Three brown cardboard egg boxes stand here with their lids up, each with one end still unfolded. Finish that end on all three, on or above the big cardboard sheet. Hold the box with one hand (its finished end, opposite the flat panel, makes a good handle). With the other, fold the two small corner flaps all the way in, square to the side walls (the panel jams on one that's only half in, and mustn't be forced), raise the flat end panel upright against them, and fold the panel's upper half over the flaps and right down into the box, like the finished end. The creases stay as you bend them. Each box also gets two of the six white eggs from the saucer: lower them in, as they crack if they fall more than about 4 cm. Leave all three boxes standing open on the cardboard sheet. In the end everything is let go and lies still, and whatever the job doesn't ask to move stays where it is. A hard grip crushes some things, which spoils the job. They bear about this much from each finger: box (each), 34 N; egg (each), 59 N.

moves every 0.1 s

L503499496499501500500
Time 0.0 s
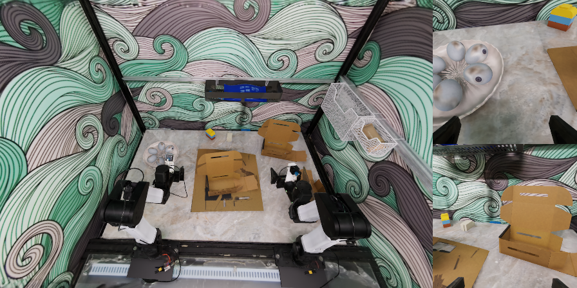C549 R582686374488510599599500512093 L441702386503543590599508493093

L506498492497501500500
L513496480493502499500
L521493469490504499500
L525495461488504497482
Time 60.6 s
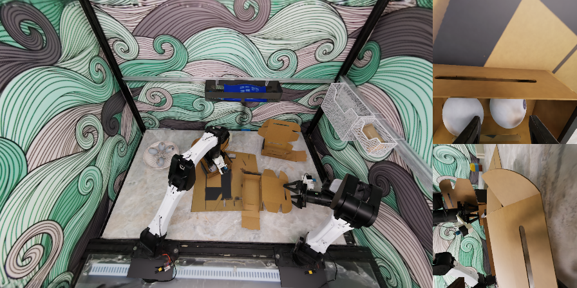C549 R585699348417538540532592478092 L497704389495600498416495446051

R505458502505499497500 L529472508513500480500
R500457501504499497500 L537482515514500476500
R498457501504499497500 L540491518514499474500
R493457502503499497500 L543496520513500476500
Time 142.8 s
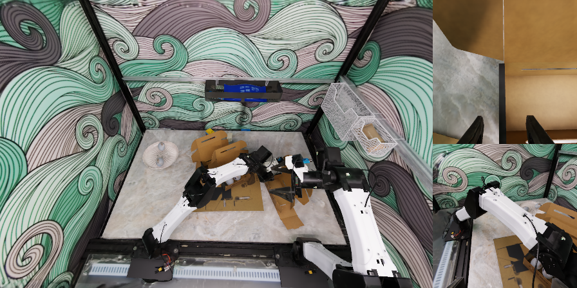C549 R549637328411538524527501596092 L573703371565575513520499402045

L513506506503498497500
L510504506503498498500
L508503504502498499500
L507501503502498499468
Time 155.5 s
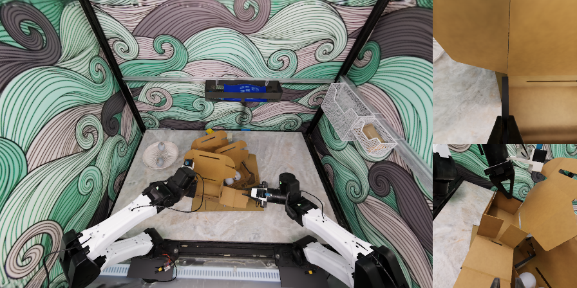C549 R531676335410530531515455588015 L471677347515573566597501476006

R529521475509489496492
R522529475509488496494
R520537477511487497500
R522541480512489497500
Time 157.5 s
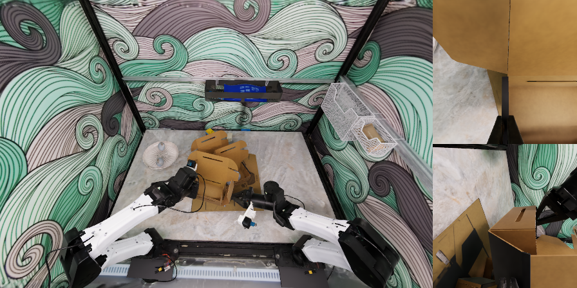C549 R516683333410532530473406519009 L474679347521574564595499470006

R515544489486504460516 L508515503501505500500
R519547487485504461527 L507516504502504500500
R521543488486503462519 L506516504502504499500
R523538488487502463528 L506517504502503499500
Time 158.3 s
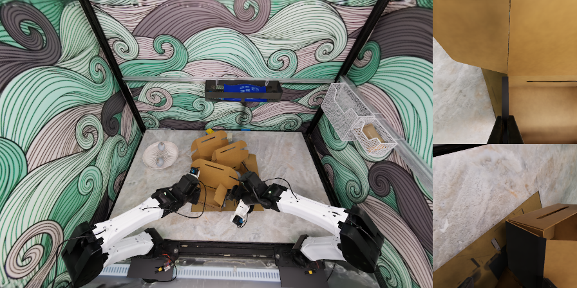C549 R518693331446582521426443536076 L475693346522576562594500466006

R528503483487498465512 L505512506503501498500
R522497484486497464506 L504510505503501498500
R519493486485497464500 L505508505503501498500
R512494489485497464500 L504505505503501498500
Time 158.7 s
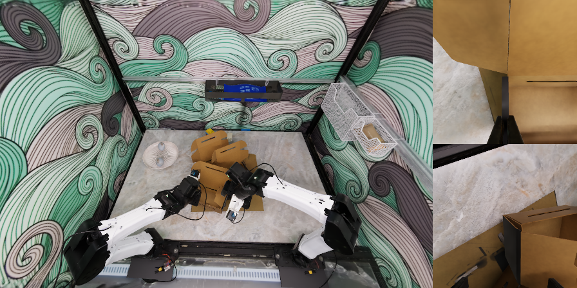C549 R516688332469594513414466538084 L476697347522575562594500466006

R509496490485497464500 L504503505503501498500
R507509490487497469500 L503500504503501499500
R507519491488498474500 L503499504
R516533488490499480500 L502499503
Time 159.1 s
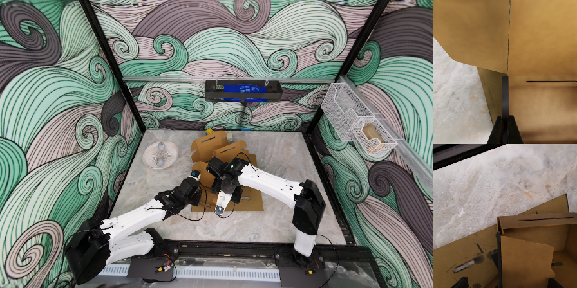C549 R509690335489599505407488536084 L476698347523574563594499466006

R518537489492500486500 L502499503
R519530489494500490500 L501499503
R514528491495501492495 L501499502
R510527493496501494495
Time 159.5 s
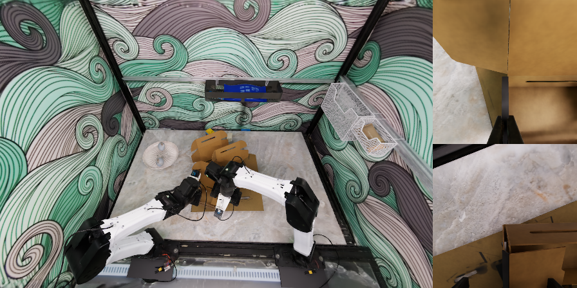C549 R510697334494600503407493536082 L477698348524574563594499465006

R510528493496500494491
R511525491496500493492
R508519492496500493491
R507515493496500494491
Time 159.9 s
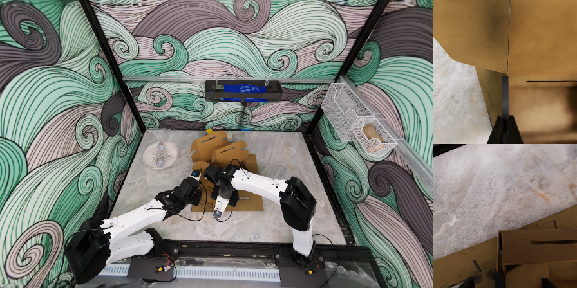C549 R509702335494600503407493535070 L477698348524573564594500465006

R507514493495501493491
R506510494495501494491
R504507495496501494491
R505504494496500494491
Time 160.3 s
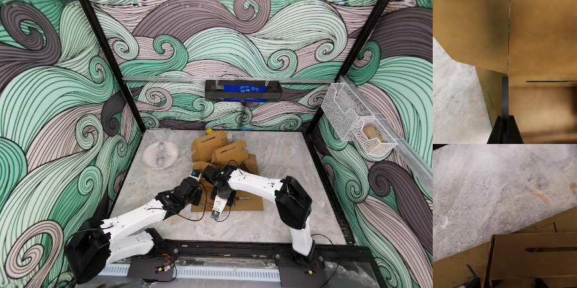C549 R507704335494600503407493536057 L477698348524573564594500465006

R507503493496500494491
R509505492496500494491
R512505491495501493491
R513505491495501493491
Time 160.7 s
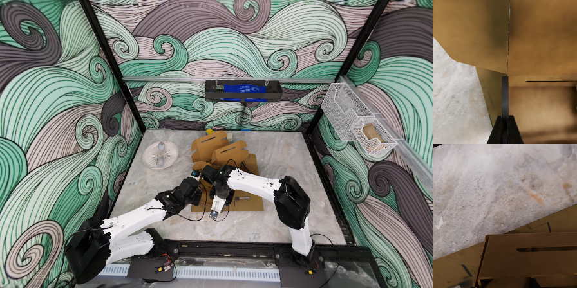C549 R506704336494600503407493536044 L476698348524573564594500465006

R513505492495500493491
R512504491495500494491
R511504492496500495491
R510503492496500495491
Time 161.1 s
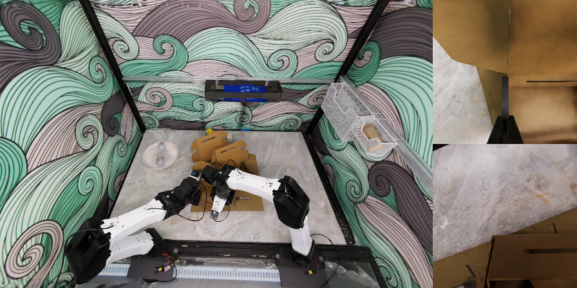C549 R507704335496600502407495536033 L476698348523573564594500465006

R508503493497500496491
R507503495497500497491
R504501496498500498491
R502501497499500499491
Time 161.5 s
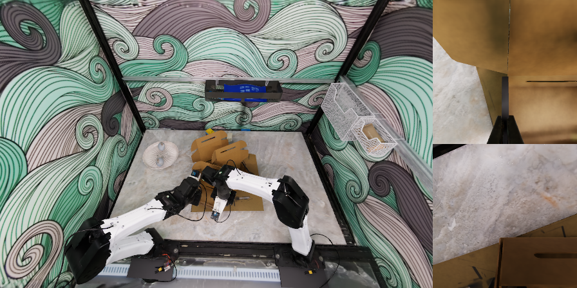C549 R509705334499600500407499536018 L476698348523573564594500465006

R501501499499500500491
R500500500500500500492
hold
hold
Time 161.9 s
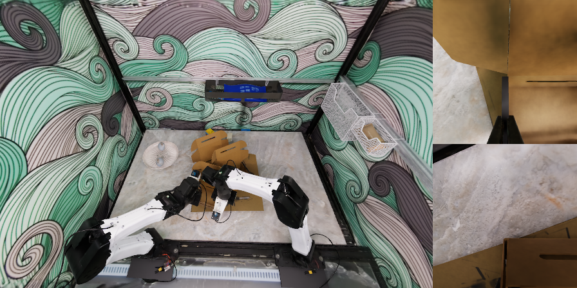C549 R509705333501600499407501536008 L476698348523573564594500465006

R498500501
R498500501
R498500501
R498500501
R498500501
R498500501
R498500501
R498500501
hold
R501499500500500501532
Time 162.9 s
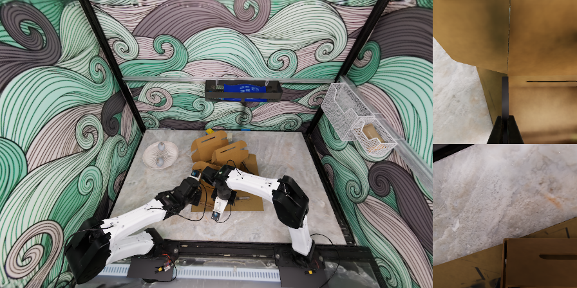C549 R509705334500600500407500536015 L476698348523573564594500465006

R504499499500500500532
R506497497499501500518
R507494496
R506483497501503502500
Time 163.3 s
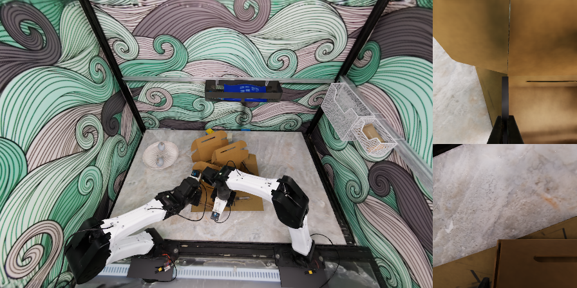C549 R508706334498600500407498536039 L476698348524574563594500465006

R506474497502505504500
R508461497504509507500
R509452496505512509500
R521454492503515506500
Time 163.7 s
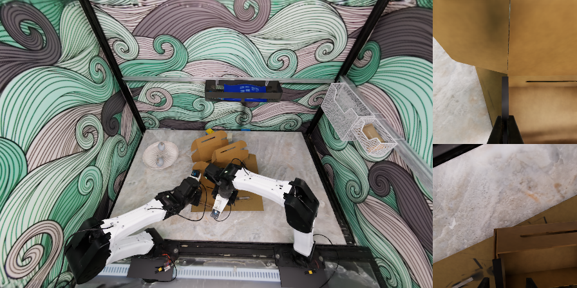C549 R508696334489599506410488543039 L476698348524574563594500465006

R532460489500516503500
R533475489498513499500
R540485487495512495500 L502499500500499500500
R546490487494513492500 L505498499500498500500
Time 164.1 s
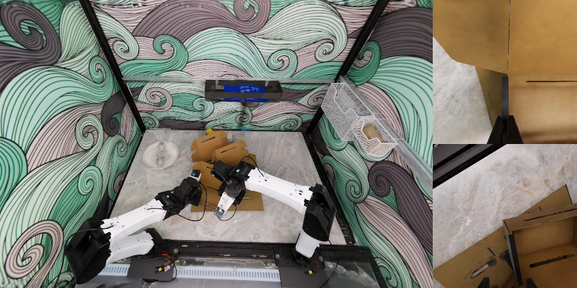C549 R515688331487599508416485553039 L477698347524574563594500465006

R553491485493513491500 L507497498500497500500
R556489486493514492500 L512494495500494499500
R558490488494514492500 L516490494501490499500
R559492490494515492500 L519489493501488499500
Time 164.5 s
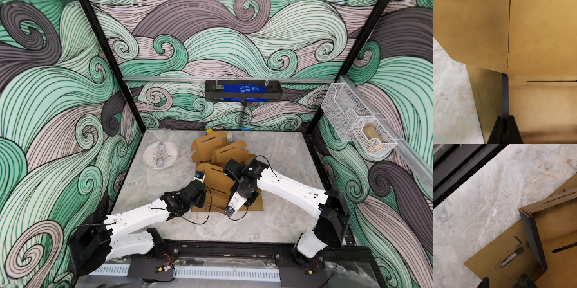C549 R529686329493600504424492564039 L483697345523574563594499467006

R544494491495511493500 L510491496501489500500
R544495493495511495500 L510492496501485501500
R546496496496513496500 L513493493501482501500
R554496497496515496500 L522492489501481501500
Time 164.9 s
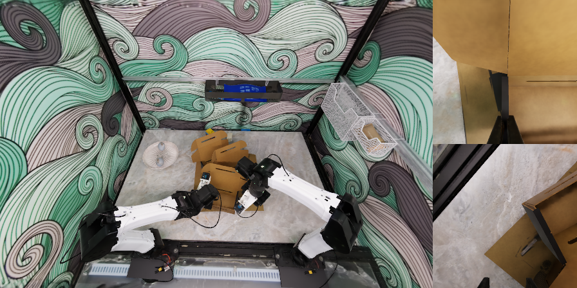C549 R541685329497600502433496574039 L491695342517574565597499475006

R543495496497512497500 L513493492501483501500
R540495496498511497500 L508495494501481501500
R543497498497512497500 L508498494501479502500
R550498500497515497500 L514499492502477503500
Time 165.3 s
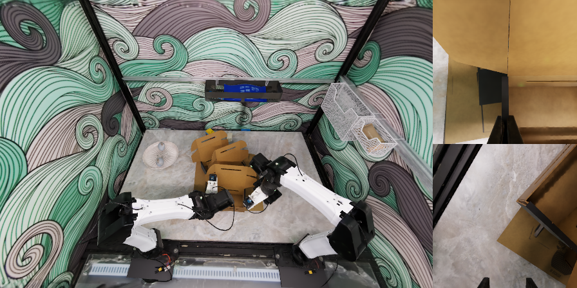C549 R553685331497600502446496584039 L499694339509574566599497490006

R540497499497510497500 L508500493502482503500
R538497498497509498500 L504501496502481503500
R540498500497509498500 L502502499502480504500
R548499502497513498500 L510504500502478504500
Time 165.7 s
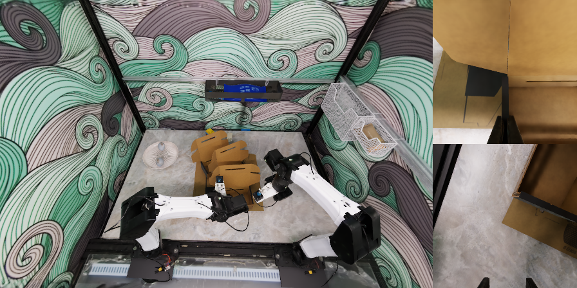C549 R565685334497600502460497592039 L507695337499575566600496507006

R550499504497514498500 L513506500502479504500
R547499504497513498500 L511506501502479505500
R546499505497513498500 L508505503502479506500
R545499507497513498500 L505505505503481506500
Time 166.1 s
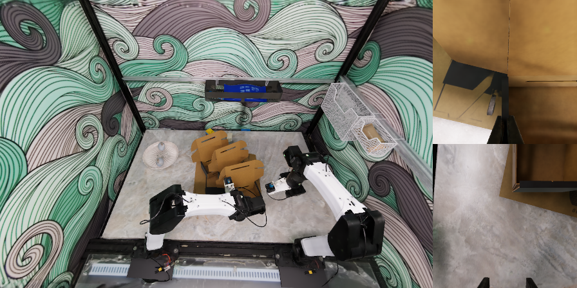C549 R580685338498600502479497598039 L517698338488576564596494526006

R543499509497512498500 L500504505502484507500
R540498511498511498500 L496504504502487508500
R530496508499507498500 L492502503502491509500
R525496506499506499500 L489502503502493509500
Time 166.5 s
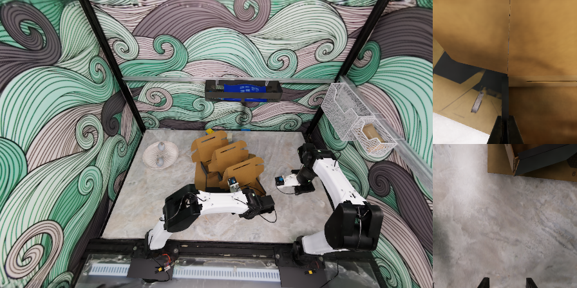C549 R591686342498600501493499600039 L522700339481576563593492537006

R522495505499505499500 L486503503501495509500
R522496505499505499500 L487503504501496509500
R520496504499504499500 L488503504501497509500
R516496502499503499500 L489503503501497509500
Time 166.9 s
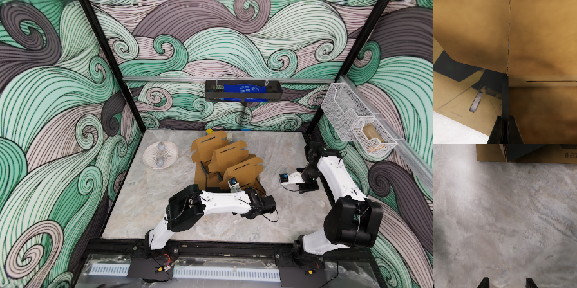C549 R597686344498600502501498600039 L523701339479576562591493540006

R512495501 L488502503501497509500
R511495500498501499500 L487502503501498509500
R512496500498502499500 L485503503501499509500
R513496500498502499500 L484504503501499509500
